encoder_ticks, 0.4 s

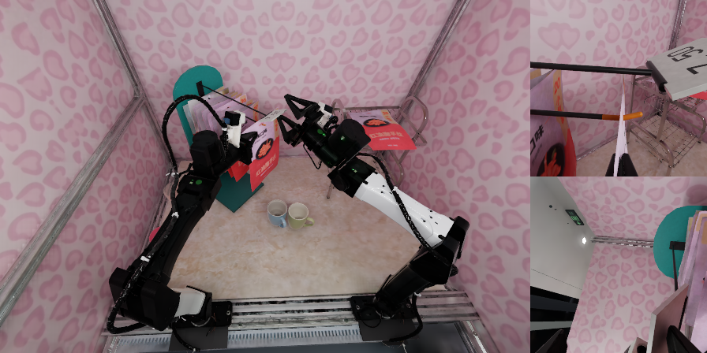R joints 41 92 96 17 -3 91, 376 26 546, 68 65 35, 25 24 -94, 69. L joints -19 76 78 -1 21 -3, 391 112 450, 77 -63 0, -63 -77 6, 3. Camera -145 95 870, 66 -2 -75, -3 -100 0
2515,3099,3139,2243,2015,3080,69,1837,2908,2931,2032,2289,2010,3

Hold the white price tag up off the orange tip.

2515,3099,3139,2243,2015,3080,68,1865,2926,2927,2060,2339,2003,0
